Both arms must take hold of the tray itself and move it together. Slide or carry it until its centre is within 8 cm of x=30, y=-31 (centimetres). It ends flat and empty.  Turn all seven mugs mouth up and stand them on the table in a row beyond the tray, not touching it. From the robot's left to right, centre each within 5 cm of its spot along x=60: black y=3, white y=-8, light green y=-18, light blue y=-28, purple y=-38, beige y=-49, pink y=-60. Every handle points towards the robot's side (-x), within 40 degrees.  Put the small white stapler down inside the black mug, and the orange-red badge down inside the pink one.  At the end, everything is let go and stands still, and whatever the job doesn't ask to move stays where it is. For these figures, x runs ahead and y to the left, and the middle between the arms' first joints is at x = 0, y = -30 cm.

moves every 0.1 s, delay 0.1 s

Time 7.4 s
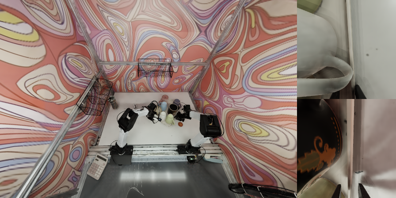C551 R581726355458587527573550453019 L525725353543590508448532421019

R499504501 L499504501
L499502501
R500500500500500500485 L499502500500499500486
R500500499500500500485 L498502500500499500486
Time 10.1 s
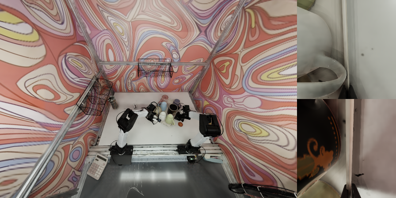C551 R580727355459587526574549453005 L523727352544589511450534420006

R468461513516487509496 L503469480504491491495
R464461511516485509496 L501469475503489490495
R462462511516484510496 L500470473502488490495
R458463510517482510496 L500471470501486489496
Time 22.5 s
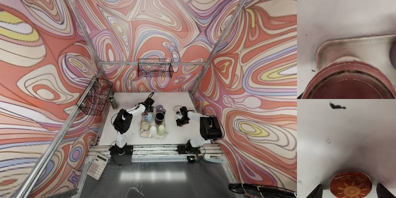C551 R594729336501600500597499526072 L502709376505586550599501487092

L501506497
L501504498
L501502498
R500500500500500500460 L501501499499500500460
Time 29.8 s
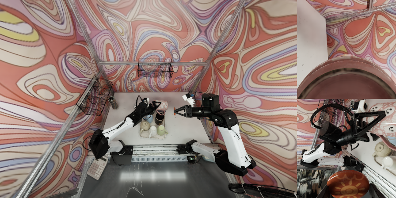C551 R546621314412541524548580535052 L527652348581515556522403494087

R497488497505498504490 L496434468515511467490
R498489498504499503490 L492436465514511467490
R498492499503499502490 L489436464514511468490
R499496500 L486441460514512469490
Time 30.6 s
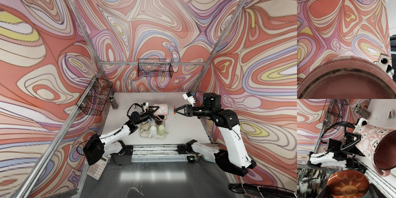C551 R545618314410537524544581539052 L525643332590482540483402493087

L486457477512505481490
L487459478511505482490
R501502500 L487462481511504484490
L487464482510504484490
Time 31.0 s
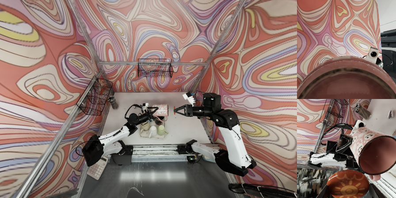C551 R545618314410537524544581539052 L524638327590473534474404492087

L487465483510503485490
R501502501 L487466484510502486490
L488466484510502486490
L488468486510501487490
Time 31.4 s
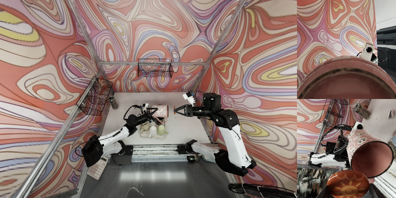C551 R545618314410537524544581539052 L523637325590469531470405493087

L489469489510501488490
L490472491509500489490
L490472492509500489490
L490473493509499489490
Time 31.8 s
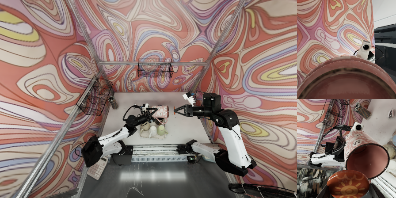C551 R545618314410537524544581539052 L523636323590467529468406493087

L490473493509499490490
L490475494508499490490
L492479495507499492490
L493483496506499493490
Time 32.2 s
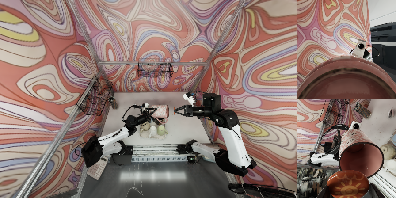C551 R545618313410538524544581539052 L522633322588462528464407490087

L495487497504499495490
L496491499503499497490
L498496500
hold
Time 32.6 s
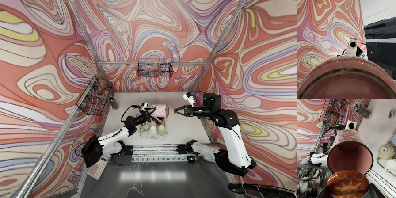C551 R545618314410538524544581539052 L521629321586457526459410485087

hold
L500501502
L500501502
L500501502
L501501502
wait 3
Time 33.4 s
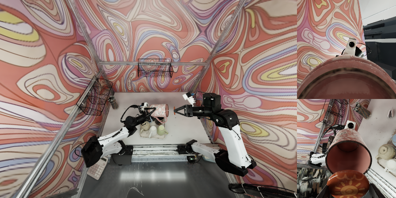C551 R545618314410538524544581539052 L520628321586456526459410485087

hold
R496500500
R493501501499500499490
R484504505
R477506509499502498490
R482505512500504499490
R483504516501506499490
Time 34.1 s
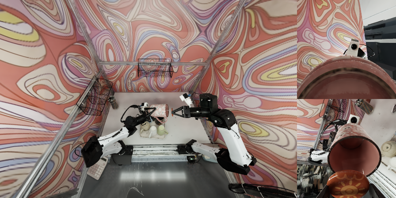C551 R541620312410540519544581539052 L521629321586457527459410485087

R485503517502507500490
R483503514503505501490
R485501513503505502490
R489498512503505502490
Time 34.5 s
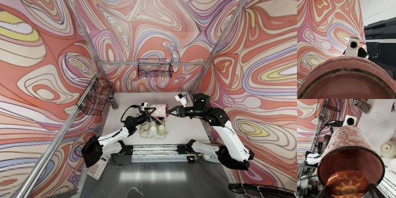C551 R536623314411542520546580537052 L521629321586457527459410485087

R490496511503504502490
R490496510503504502490
R490498509502503502490
R489499509502503501490
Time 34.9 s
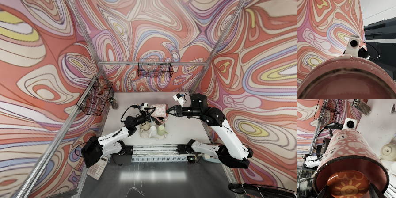C551 R533624316412542521547580537052 L521629321586457527459410485087

R489499509502503501490
R491498508503503502490
R494496506503503502490
R496494505503502503490
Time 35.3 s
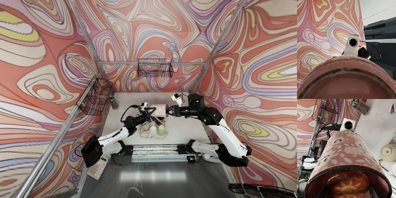C551 R531625317412543522548580536052 L521629321586457526459410485087

R497493504503502502490
R497493503503502502490
R497493503502502502490
R498494502502501502490
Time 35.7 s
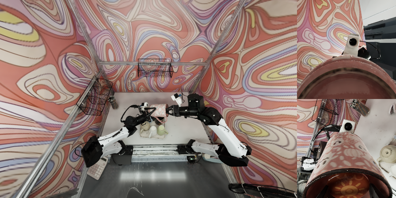C551 R530626317412542523548580536052 L521629321586456526459410485087

R498494502
R498495501
R499496500
R499497500
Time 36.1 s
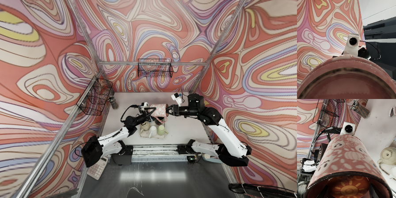C551 R530625318412541524548580537052 L521628321586456526459410485087

R499498500
R499498499 L500502500
R500498499 L500502500
L500502500
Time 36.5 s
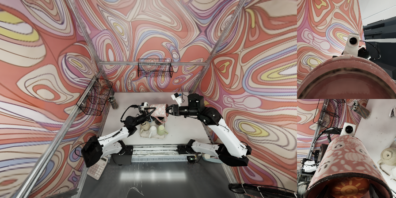C551 R530624318412541524547580537052 L520628321586456526459410484087

L500502500
L500502500
L500502500
L500502500
L500502500
L501502500
R500499499500500501514 L501502500
R500499499500500501505 L501502500
L500502500
R499502499 L501503500
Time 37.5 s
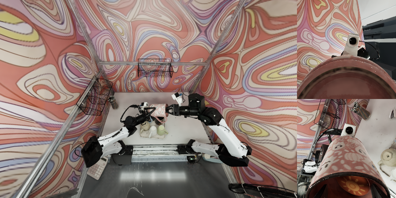C551 R530624318412540525547580537057 L520628321586455526458411484087

R499502499 L501503500
R499502499 L501503500
R499502499 L501503500
R499502499 L501503500
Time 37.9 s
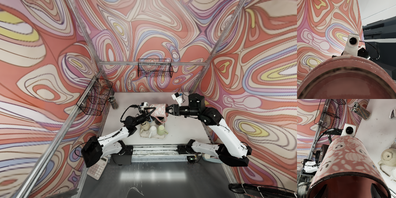C551 R530624318412540525547580537057 L520628321586456526458410484087

R499502499 L501503500
R499502499 L501503501
R500502499 L501503500
R509498497 L501503500
